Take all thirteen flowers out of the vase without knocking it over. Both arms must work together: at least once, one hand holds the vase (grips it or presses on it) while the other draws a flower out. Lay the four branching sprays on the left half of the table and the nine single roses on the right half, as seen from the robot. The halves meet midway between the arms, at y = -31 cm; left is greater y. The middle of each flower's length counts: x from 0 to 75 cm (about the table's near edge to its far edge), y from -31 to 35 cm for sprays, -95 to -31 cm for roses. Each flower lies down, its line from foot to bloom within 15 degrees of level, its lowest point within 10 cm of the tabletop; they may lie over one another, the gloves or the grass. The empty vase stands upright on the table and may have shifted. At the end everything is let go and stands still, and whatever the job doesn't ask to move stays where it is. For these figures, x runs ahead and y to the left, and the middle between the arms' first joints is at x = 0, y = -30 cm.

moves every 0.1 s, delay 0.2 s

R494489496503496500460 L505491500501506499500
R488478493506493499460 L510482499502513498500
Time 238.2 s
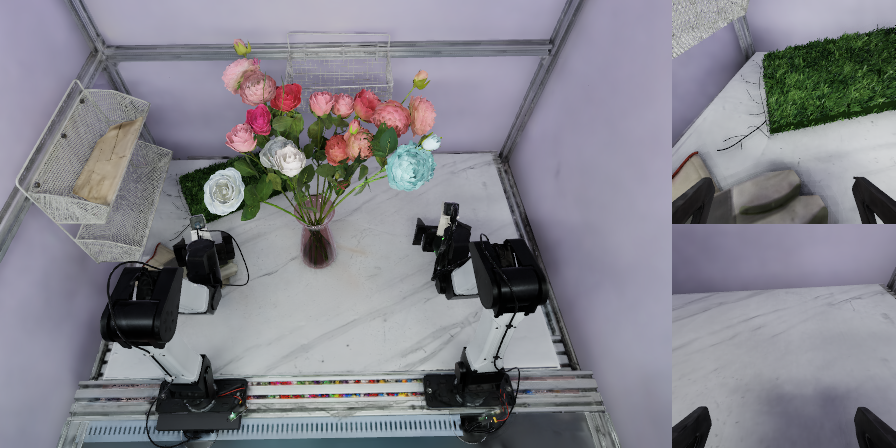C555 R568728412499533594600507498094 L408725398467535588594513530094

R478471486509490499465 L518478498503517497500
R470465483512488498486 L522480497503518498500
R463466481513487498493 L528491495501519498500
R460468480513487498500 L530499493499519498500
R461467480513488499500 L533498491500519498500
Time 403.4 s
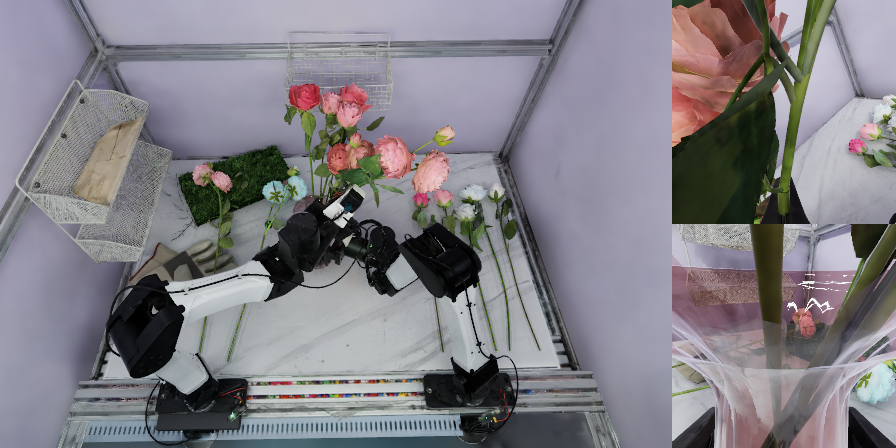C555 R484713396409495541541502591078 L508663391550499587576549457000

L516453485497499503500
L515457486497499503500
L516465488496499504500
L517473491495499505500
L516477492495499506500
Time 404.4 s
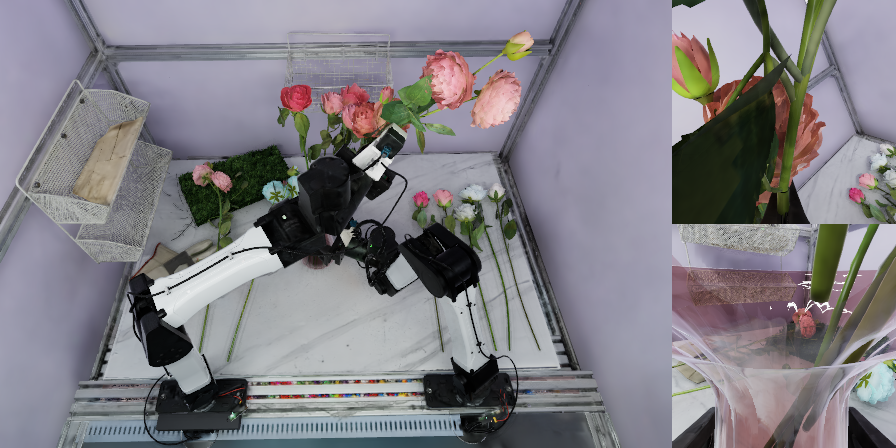C555 R484713396409495541541502591078 L521621385550497587577548458000

L508496494496499505500
L505506495496499505500
L503514496497500505500
L504512496497500503500
L504510496498500502500
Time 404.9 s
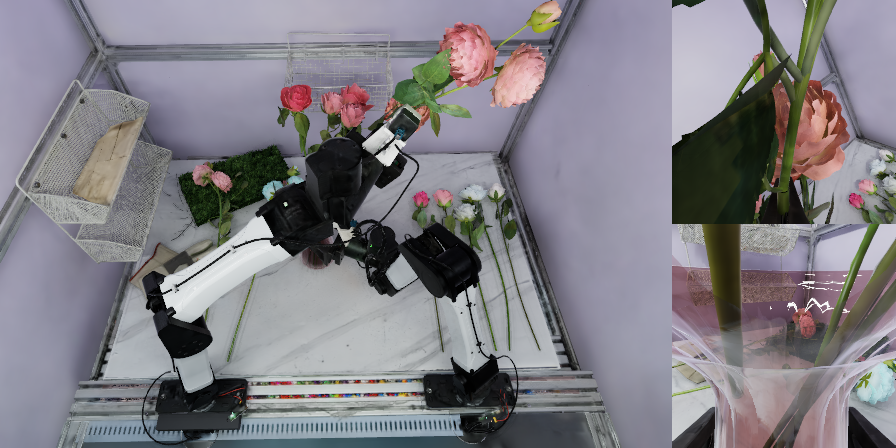C555 R484713396409495541541502591078 L523614384549499587576549458000

L504510496498500502500
L503509497
L502508498
L501506499
hold
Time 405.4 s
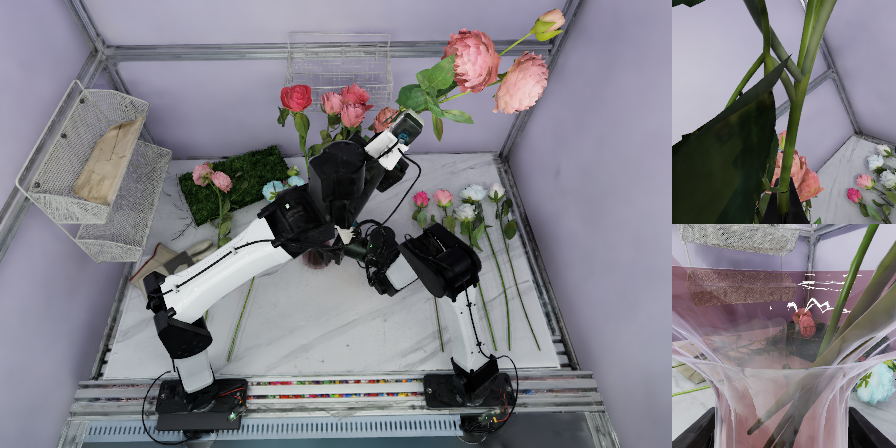C555 R484713396409495541541502591078 L524616383549501587575550457000

hold
L498497499
L498497500
L498497500
L498497499
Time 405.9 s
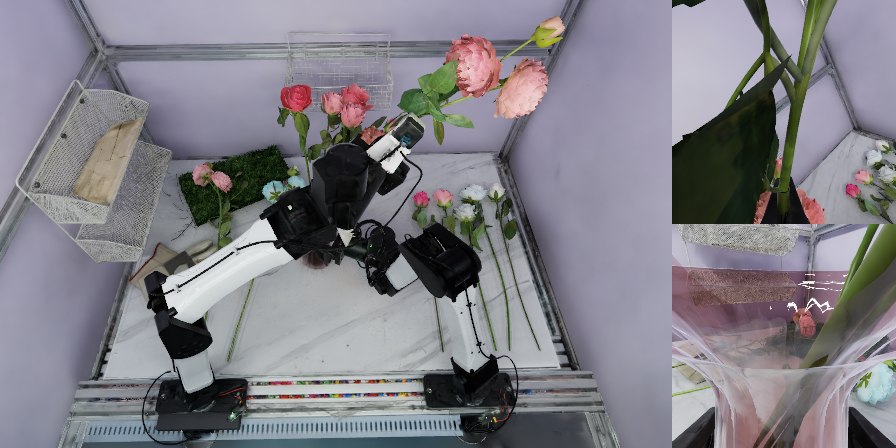C555 R484713396409495541541502591078 L525618383549502587575550457000

L498497499
L498496499
L498495499
L498495499
L498495499
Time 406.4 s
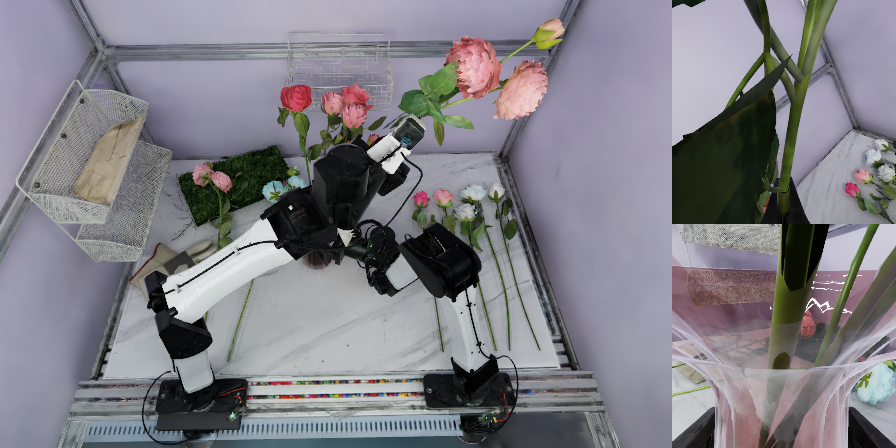C555 R484713396409495541541502591078 L525618383549502587575550457000

L493494500496497497500
L488494500491494496500
L474500502488491492500
L468514506485490491500
L471531509485491495500
L467532510485491495500
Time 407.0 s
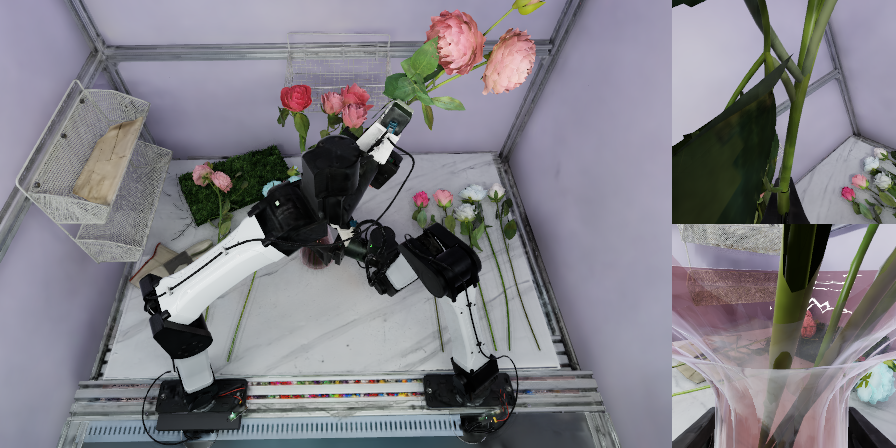C555 R484713396409495541541502591078 L518614382545504589582539458000

L461528511487490493500
L456525510487490491500
L468517508491493493500
L469517508491493492500
L470522508490494492500
